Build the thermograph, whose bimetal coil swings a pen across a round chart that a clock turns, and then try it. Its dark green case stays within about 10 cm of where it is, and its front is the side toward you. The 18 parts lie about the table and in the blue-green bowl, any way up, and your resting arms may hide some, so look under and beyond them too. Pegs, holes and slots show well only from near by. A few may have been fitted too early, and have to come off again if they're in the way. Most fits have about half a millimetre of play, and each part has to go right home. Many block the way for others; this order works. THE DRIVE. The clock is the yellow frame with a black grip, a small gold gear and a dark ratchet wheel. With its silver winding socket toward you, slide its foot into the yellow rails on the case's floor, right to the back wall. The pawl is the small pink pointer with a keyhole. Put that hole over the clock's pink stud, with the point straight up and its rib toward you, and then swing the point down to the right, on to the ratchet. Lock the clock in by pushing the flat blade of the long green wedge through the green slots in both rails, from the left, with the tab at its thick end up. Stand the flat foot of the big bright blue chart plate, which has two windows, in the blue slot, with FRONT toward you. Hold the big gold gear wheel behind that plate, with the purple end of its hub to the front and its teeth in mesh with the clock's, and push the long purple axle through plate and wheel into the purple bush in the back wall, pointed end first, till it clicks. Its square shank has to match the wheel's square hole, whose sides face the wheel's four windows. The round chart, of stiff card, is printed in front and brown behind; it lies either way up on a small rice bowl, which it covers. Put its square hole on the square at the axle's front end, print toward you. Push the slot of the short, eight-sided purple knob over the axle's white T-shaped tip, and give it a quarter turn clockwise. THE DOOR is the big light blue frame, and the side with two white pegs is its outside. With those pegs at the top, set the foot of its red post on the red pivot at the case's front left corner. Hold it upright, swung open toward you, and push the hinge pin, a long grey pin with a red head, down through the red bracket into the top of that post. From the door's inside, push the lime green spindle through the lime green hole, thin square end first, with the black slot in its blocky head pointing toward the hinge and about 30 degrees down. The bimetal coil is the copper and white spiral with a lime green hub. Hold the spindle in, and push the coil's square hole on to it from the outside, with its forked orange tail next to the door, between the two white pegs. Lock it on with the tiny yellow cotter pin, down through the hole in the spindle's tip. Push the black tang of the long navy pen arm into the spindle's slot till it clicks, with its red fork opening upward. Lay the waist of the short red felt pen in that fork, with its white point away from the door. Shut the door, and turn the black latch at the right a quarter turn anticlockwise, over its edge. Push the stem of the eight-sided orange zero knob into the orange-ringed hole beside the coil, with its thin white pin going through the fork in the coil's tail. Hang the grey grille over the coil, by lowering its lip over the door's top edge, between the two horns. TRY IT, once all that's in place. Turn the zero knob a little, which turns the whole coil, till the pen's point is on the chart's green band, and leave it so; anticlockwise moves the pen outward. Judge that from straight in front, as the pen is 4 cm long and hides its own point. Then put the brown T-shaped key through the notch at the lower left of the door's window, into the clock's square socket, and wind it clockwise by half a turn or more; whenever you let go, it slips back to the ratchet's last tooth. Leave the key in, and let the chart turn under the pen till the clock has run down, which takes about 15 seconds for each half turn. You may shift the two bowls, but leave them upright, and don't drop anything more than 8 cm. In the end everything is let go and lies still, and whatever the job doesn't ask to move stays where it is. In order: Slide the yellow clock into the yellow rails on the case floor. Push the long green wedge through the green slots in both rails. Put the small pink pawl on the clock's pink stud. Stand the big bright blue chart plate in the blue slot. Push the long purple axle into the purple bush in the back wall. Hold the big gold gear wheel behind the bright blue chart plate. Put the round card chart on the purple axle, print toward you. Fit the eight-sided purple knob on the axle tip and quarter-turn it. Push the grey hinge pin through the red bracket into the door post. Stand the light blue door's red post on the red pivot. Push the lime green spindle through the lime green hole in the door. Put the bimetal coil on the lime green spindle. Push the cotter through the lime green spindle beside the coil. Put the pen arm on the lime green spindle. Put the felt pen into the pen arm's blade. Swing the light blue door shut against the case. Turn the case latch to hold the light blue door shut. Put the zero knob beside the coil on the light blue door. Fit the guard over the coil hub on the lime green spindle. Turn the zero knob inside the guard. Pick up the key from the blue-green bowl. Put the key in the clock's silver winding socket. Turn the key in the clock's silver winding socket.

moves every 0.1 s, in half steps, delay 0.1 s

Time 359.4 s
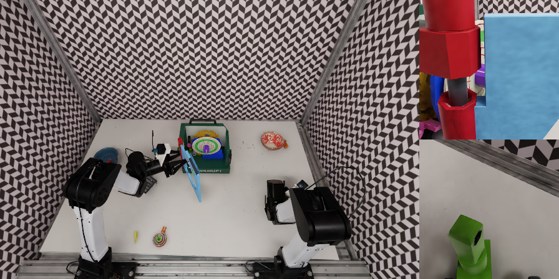C550 R593713349572550548557498418046 L472682377590499543543500410042

R504506529504492505500
R503502531507492505500
R499498533507492505500
R494496529505492503500
